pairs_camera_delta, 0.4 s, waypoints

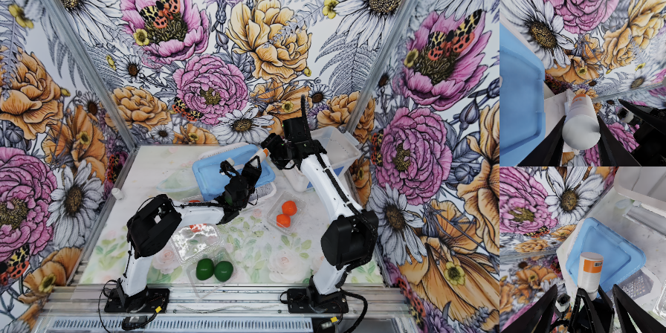R 68 -55 818, -44 -4 90, 60 73 33, 74. L 23 -18 845, 32 -76 56, 23 -52 -83, 40. Camera 867, 1 -64 -76

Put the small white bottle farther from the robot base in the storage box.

R: position x=-15 y=+4 z=+45 rotation rx=-0.1 ry=+0.3 rz=+0.2 grip=+1 | L: position x=+0 y=+0 z=+0 rotation rx=-0.1 ry=-0.1 rz=+0.1 grip=-11
